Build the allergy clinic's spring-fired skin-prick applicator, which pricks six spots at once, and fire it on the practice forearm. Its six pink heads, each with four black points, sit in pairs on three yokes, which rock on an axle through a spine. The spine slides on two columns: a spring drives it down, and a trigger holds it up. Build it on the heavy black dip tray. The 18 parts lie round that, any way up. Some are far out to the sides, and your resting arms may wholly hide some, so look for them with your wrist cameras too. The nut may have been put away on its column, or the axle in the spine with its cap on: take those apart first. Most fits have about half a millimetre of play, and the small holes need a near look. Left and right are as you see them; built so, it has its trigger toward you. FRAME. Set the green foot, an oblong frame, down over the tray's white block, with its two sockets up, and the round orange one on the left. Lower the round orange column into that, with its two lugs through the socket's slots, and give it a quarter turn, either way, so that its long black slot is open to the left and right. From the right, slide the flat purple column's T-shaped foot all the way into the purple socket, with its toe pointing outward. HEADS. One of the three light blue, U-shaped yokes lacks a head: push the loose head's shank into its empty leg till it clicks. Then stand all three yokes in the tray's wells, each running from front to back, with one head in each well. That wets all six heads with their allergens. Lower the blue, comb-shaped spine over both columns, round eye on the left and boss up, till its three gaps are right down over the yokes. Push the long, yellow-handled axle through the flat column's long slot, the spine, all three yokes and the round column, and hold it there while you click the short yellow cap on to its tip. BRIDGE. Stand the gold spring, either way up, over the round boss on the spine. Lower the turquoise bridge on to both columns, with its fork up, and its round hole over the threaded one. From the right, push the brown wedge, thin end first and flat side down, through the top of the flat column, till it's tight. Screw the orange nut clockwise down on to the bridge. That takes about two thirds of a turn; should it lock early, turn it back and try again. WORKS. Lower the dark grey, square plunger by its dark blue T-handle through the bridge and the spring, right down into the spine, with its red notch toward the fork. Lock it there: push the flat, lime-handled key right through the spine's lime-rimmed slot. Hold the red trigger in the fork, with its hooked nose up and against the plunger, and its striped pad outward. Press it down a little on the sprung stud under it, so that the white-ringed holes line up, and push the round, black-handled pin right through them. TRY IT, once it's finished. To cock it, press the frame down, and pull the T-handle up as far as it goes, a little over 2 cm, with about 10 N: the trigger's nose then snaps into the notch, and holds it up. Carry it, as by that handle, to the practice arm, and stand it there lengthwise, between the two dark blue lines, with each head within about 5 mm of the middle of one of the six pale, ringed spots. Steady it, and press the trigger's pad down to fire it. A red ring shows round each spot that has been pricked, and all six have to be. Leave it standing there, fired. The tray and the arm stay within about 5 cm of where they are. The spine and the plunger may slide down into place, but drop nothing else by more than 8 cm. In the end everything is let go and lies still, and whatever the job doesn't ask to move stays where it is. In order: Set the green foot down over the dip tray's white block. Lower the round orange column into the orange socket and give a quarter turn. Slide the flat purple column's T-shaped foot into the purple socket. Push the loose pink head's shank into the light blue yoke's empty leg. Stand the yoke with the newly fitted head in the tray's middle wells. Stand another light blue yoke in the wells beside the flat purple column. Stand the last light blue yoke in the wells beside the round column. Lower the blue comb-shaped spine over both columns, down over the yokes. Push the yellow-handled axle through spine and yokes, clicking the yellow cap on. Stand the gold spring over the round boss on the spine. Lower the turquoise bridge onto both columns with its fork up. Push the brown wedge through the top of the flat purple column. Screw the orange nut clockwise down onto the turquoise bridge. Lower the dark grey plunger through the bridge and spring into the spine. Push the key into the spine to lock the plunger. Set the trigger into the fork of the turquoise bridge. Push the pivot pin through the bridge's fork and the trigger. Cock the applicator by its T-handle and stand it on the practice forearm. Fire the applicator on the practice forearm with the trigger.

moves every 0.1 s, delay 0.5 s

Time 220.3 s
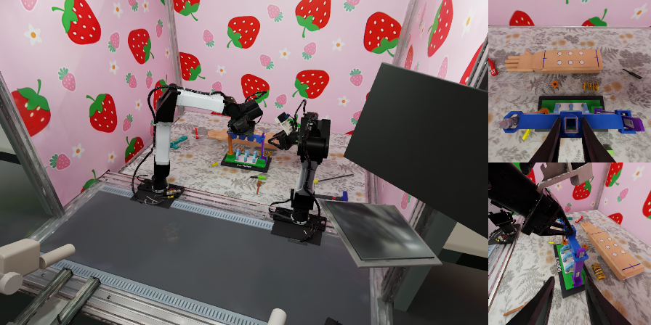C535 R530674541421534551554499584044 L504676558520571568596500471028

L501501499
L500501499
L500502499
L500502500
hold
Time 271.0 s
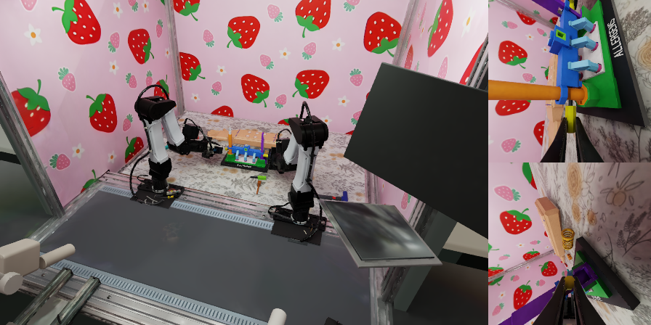C535 R532704551473543586487587452013 L475704567582538543486586452013

R496496500 L504500499500502500490
R496497500 L504500499
R496496500 L504500499
R496497500 L504500498
R496497500 L504500499
R496496500 L504500499
R496496500 L504500499
R496497500 L504500498
R496497500 L504500498
R496497500 L504500499
R496497500 L502501499500501501490
R496496500 L501502498
R496496500 L502501499
R496496500 L504501499
R490494500501496502490 L507499496500504500490
R485492500502493503490 L510497493500505499490
R481489499503491504490 L513496490500507498490
R476487499504489505490 L516494488500509498490
R471484499504487506490 L519492485500511497490
R466482499505485507490 L522491482500513496490
R466482499505485507490 L522491483500513496490
R467482499505485507490 L522491483500512496490
R472485499504487506490 L518492486500511497490
R477487499504490505490 L515494489500509498490
R477487499504490505490 L515494488500509498490
R480489499503491504490 L513495491500507498490
R484491500503493503490 L511497492500506499490
R486492500502494503490 L510497494500505499490
R489493500502495502490 L508498495500504500490
R492494500501496502490 L506499497500503500490
R494496500501497501490 L505500498500502501490
R496497500501498501490 L504501499
R496497500 L504501499
R496497500 L504501499
R496497500 L504501499
R496497500 L504501499
R496497500 L504501499
R496497500 L504501499
R496497500 L504501499
R496497500 L504501499
R496497500 L504501499
R496497500 L504501499
R496497500 L502502499500501501490
R496497500 L500503499499500502490
R496497500 L502502499
R496497500 L504501499500501502490
R490494500502495502490 L508499496500504501490
R485491499502493503490 L511497492500506500490
R480488499503491504490 L514495490500508499490
R475486498504488505490 L516493487500509498490
R469483498505486506490 L519491484500511497490
R464480497506484507490 L522489481500513496490
R459477497506481508490 L525488478501516495490
R454475496507479509490 L528486476501518494490
R454475496507479509490 L523487477500516494490
R455475496508479509490 L523487477500516494490
R460478497507481508490 L519489480500514495490
R466480497506484507490 L516491483500512496490
R472484498505487505490 L513493487500510497490
R477486498504489504490 L510495490500508498490
R481488499504491504490 L508496492500506499490
R484490499503492503490 L506497494500505499490
R486491499503493502490 L505498495500504500490
R489493499502494502490 L503499496500503500490
R491494499502495501490 L501500498500502500490
R494495500501497501490 L500501499500501501490
R496497500 L499502501500500501490
R496497500 L499502500
R496497500
R496497500
R496497500
R496497500
R496497500
R496497500
R496496500
R499498500501498500514 L499502499500501501514
R502499500501499500514 L498503498500500501514
R505500501500499500512 L498504498500500501512
R519507501498506497500 L497504497
R526512501497509495500 L497505496
R528513501497511495500 L497504495
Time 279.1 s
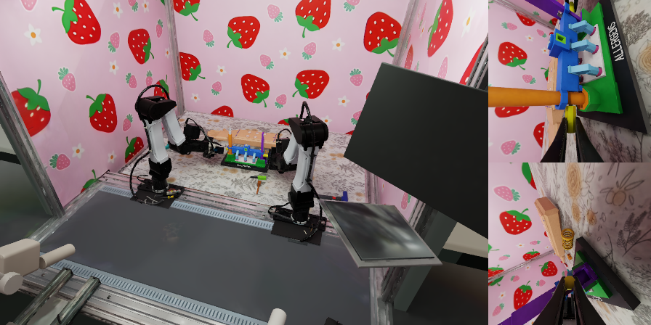C535 R532704551473544586486587452013 L476704566582538543485586452014

R528513501497511494500 L497504495
R526514501497511494500 L497504495
R526514501497512493500 L497505495
R526514501497512493500 L497505494
R527514501496512493500 L497505495
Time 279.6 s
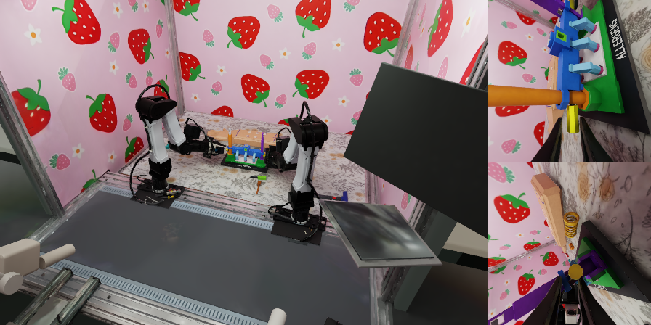C535 R526701551462539584486587453025 L476704567582538544485587452026

R525513500496511493500 L498503496
R523513500497510494500 L499501498
R519510499498509494500
R512508498498506496500
R505505499499503497500
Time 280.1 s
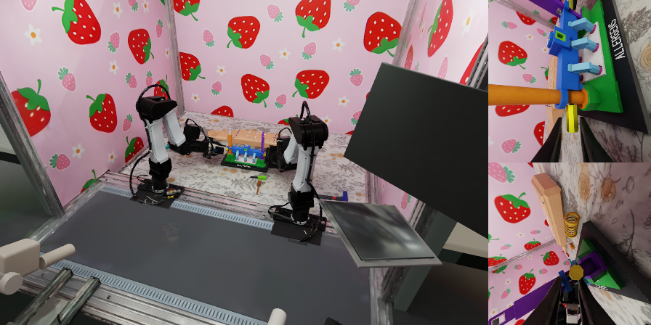C535 R527701551461539584486587453025 L476704566582538543485586452026

R501503499
R499502499
R499502499
R499501499
R498501499
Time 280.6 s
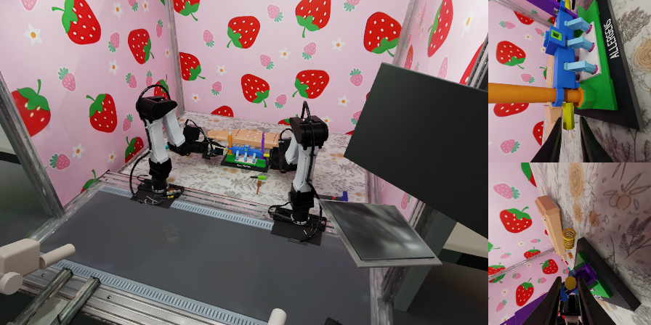C535 R533704551471543586486587452025 L475705566581539543484586452026

R498501499
hold
hold
hold
hold
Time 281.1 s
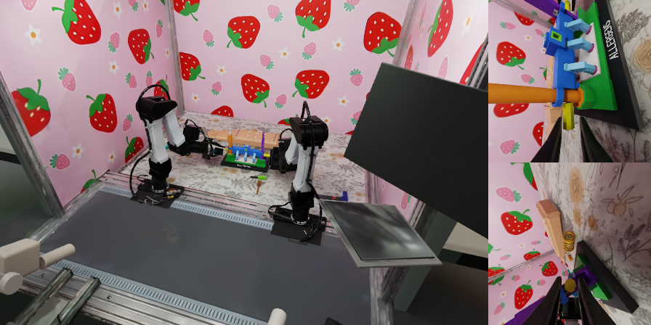C535 R534704551473543586487587452025 L475705566582539543484586452026

R500502495498500500500 L497502496498501501500
R501505491496500499500 L494504492497502502500
R504505481494499499500 L486506486494502504500
R505502473493498499500 L480508481493503505500
R507503468488497500500 L477511479489503508500
R507507467482496500500 L478515478485504511500
R510502478479497502520 L484513483481505513520
R509497487478497503520 L489508488479506514520
R508490499477498505511 L494501494477506514510
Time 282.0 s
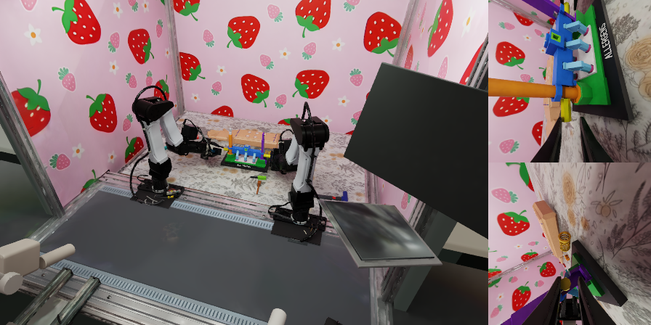C535 R534705548473546585487586450025 L473704564582540542483585451026

R507488503477498506500 L494499494475507515500
R506490505474499507500 L494498492473507515500
R505494505472499507500 L494498490472507515500
R503494507471499508500 L495498488470507515500
R503492508471500508500 L496495488469507515500
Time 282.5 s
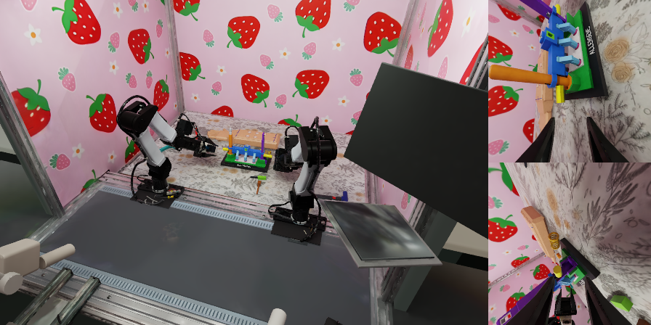C535 R539703542470562573486573433045 L466702562577554533473575440045

R503491511472501509500 L499492489469507513500
R502491512473503509500 L500489489469507512500
R500494515474504510500 L502487489469506511500
R497497518475505510500 L504485489469506511500
R492506521477505510500 L505484489470505510500
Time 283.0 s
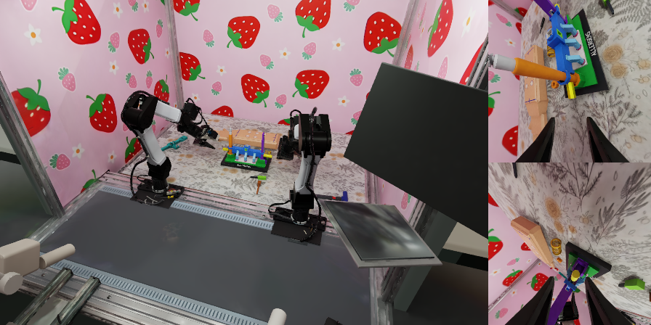C535 R543698550465578553480549415045 L466695566569571513459553426045

R488513520480506509500 L506485488472505508500
R489512511484505507500 L503490485477504507500
R488512508487504506500 L504492485480504505500
R486509508491503505500 L505493487482503504500
R485510509492503505500 L507493491484503503500
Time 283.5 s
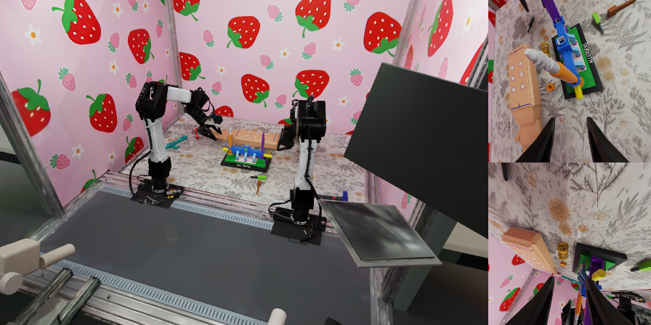C535 R543697561460585534475525406045 L469688571561579491450529418045

R486510508493503504500 L507495492485503503500
R490504506495502504500 L505497490487503503500
R492502505496502503500 L505498491490502502500
R492501504497502503500 L505498492491502501500
R491502504496501502500 L507498495492502501500
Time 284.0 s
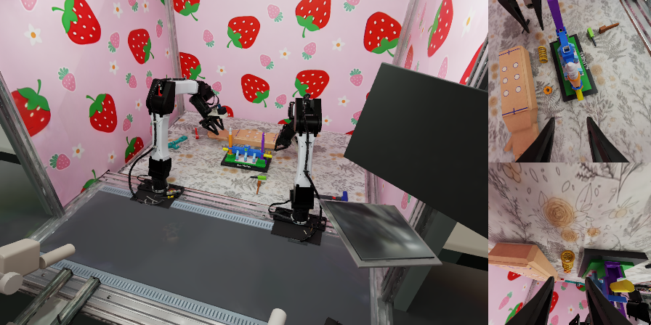C535 R541704568456587522470509405045 L472683573556579476447511416045

R491504504496501502500 L508499497492502501500
R491503505496501502500 L508500496493502501500
R492503504496501502500 L507500496493502501500
R493501503497501502500 L506500494493502501500
R493499501497501502500 L504501493493502501500
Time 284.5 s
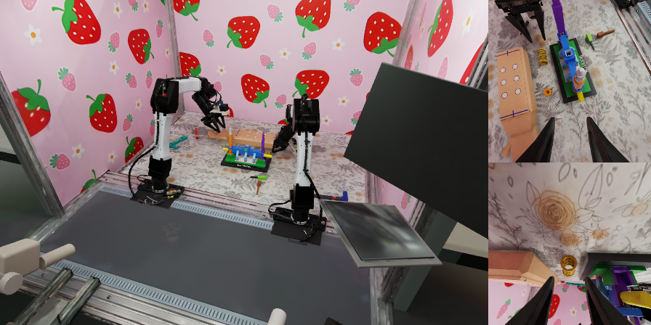C535 R539708570454587519469504405045 L474681575554579471447506416045

R494497500497501502500 L503503491492502501500
R495497500498501502500 L503503490492501501500
R495497500498501502500 L503502491493501501500
R495497499497501502500 L503502491493501501500
R496497499498501502500 L502502492494501500500
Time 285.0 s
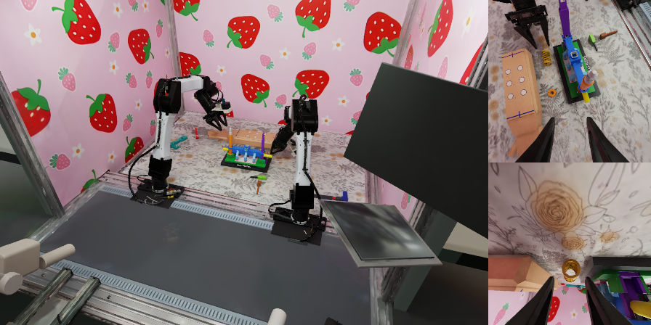C535 R538711572454587517469503405045 L475680577554579470446506416045

R497498499 L501501495496501500500
R498500497 L500500497
R499500498
hold
hold
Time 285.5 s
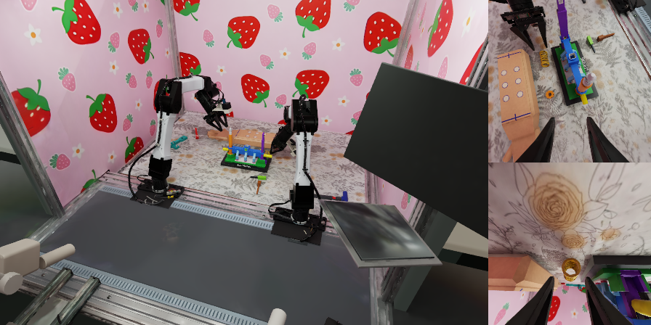C535 R537710572453587517469502405045 L476680576553578467445502416045

hold
hold
hold
R499501500
hold
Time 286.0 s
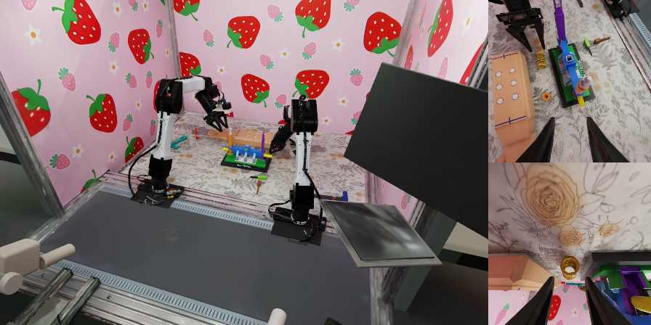C535 R536710572452586516468500405045 L476681575553577464445499417045

hold
R499501501
hold
R500502501
R500502502
R499506504501501500500
R498509506502502499500
R496514505
R495516503500501499500
R496517501
R498515501
R500511500
R500510499499500499500
R500511498
R499513497498500499500
R498512497
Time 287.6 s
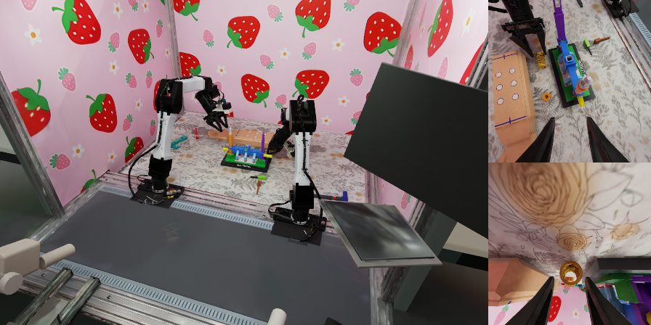C535 R533714573452586517468501405045 L476681575553577464445499417045

R499510497
R501507497
R502505498
R502505498
R502505498
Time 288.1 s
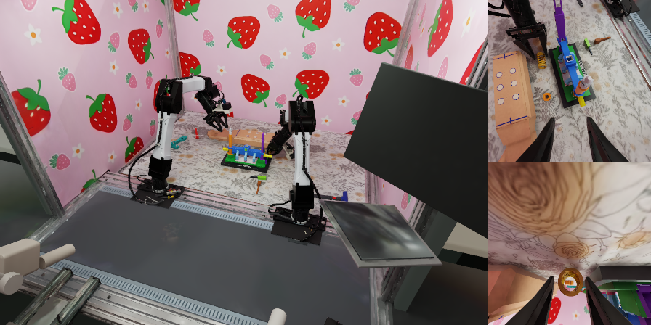C535 R532717573452586517468500405045 L476681575553577464445500417045

R502505498
R502504498
R502503499
R502502499
R502502499
R501502499
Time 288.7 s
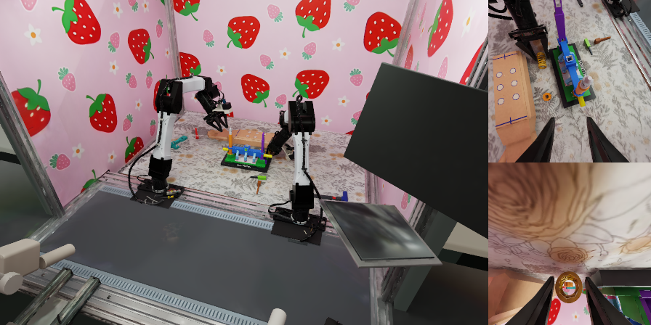C535 R532717573452586517468500405045 L476681575553577464445500417045

hold
R501501499499500499460
R500500500499500500460
R500500500499499500471
R500500500499499500471
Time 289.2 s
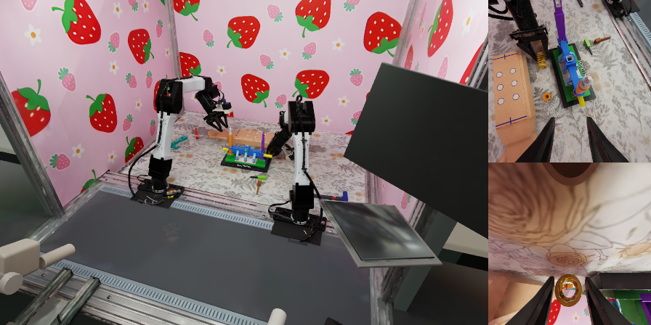C535 R532718573452586517468500405045 L476681575553577464445500417045

R500500500499500500471
hold
hold
hold
hold
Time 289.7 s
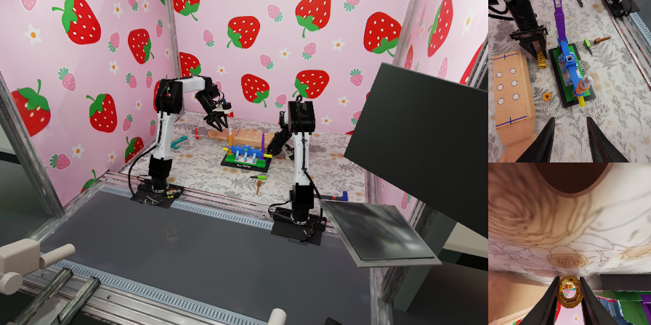C535 R532718573453587517467500405030 L476681575553577464445500417045

hold
hold
R500497497499500500490 L501500500499501497500
R500493495497500500490 L502500500498502493500
R501484494497499499490 L502505501496502489500
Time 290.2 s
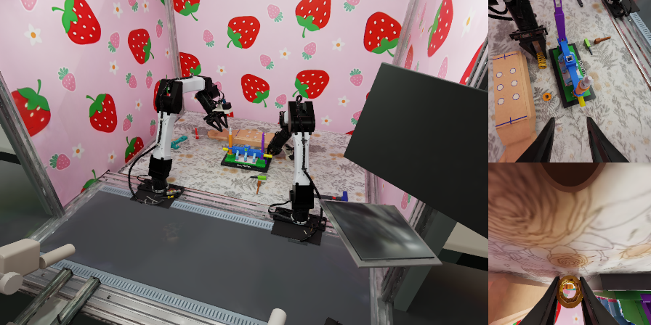C535 R532718573453587516467500405030 L476681575553577464445500417045

R502475494498499498490 L502509501493502485500
R504467500501495493490 L498515502491500484500
R506461504504492490490 L496518502490499484500
R506454509508488486490 L496517500491499487500
R506454509509485484490 L496513499492498489500
R506454507509483481490 L498506498494499492500
R507456507509482480490 L500502497496499494500
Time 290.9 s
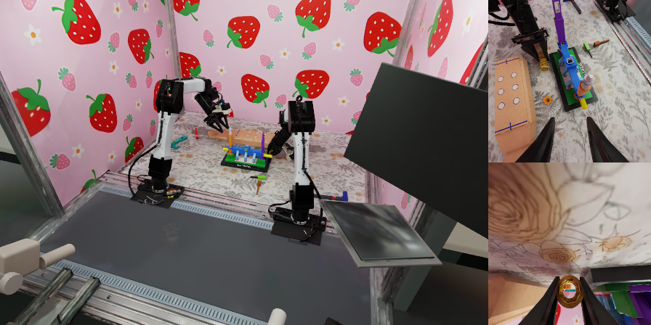C535 R533716571455589510468494406030 L476684576559570460443501418045

R507460505508482479490 L501499497497499496500
R508464504506482478490 L500498497497499497500
R508467504506482477490 L500498496497499497500
R508466505506481476490 L499499496497499498500
R508467506507481476490 L499499497497499498500
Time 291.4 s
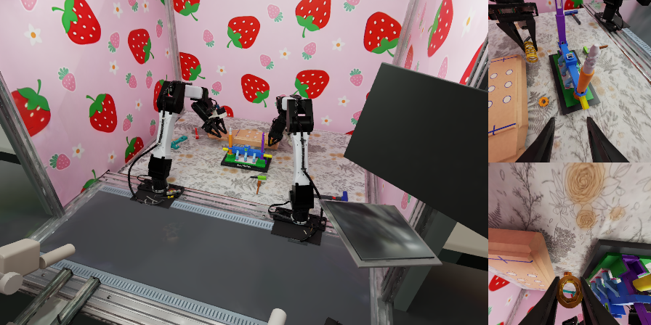C535 R534699577469594514484510402030 L475690577566561455444500417045

R508469509507481476490 L499499498
R507477511508482476490 L499498499
R507483514508482476490
R506492510505482476490
R506495510504482476490
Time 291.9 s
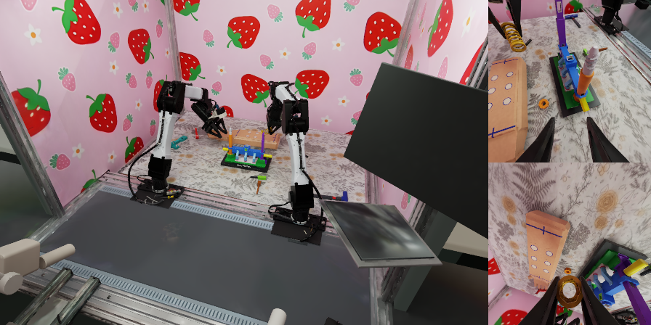C535 R534687581488598518507519402030 L475690576567559455444500417045

R506490506504482475490
R506481504506482475490
R505470503508482476490
R505462503509482476490
R503454502511482476490
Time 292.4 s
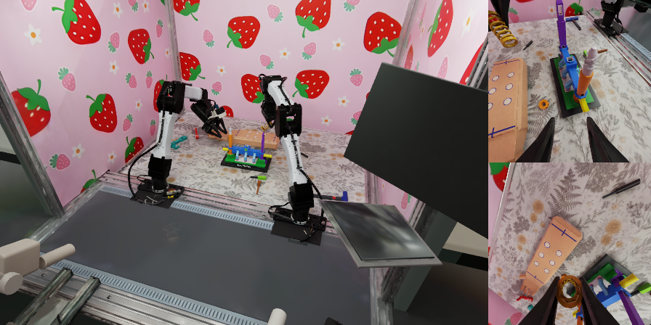C535 R534681586511596525537520409030 L475689576568557455445500417045

R501447501512483476490
R495440502515484479490
R491436505518485481490
R490430506522489487490
R491423508527492492490
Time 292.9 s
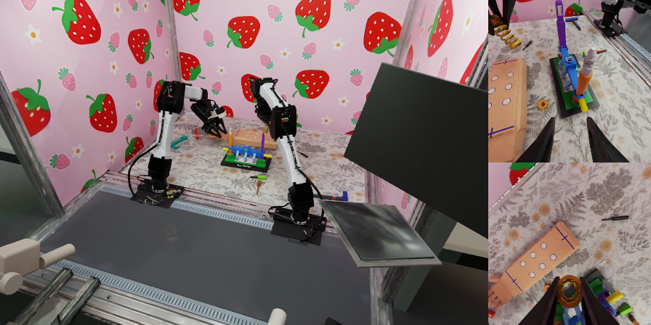C535 R533681586529592528559506419030 L475689576568557454445499417045

R494426507526495496490
R492428502529497497490
R488430497531497497490
R490442496526498498490
R486457492523498498490
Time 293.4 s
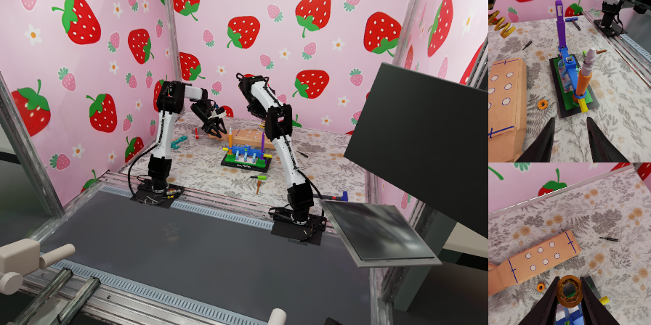C535 R527670586541581543575497434030 L475689576568557454445499417045

R487474488520499497490
R487491479515499495490
R482494478515498496490
R483492480515499498490
R486493480515500500490
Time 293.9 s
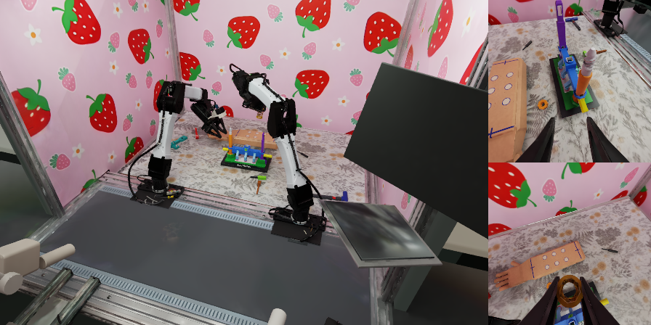C535 R521656583542567561580505440030 L475689576568557454445499417045

R492485488515502502490
R492488487515502503490
R490492486515502503490
R490494484513502502490
R488496485512501503490
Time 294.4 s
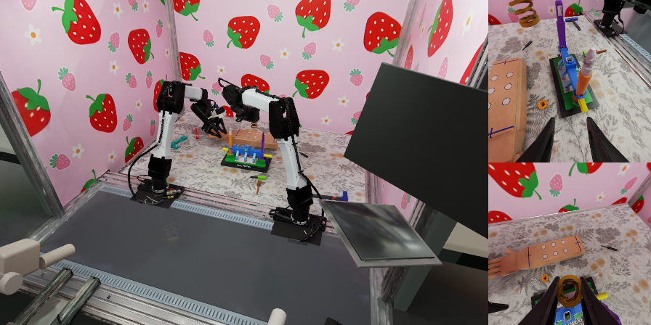C535 R513667572545560566585495447030 L475689576568557454445499417045

R490494489513501504490
R493496490512501503490
R495489494511501504490
R496485497511502505490
R499486499511502505490
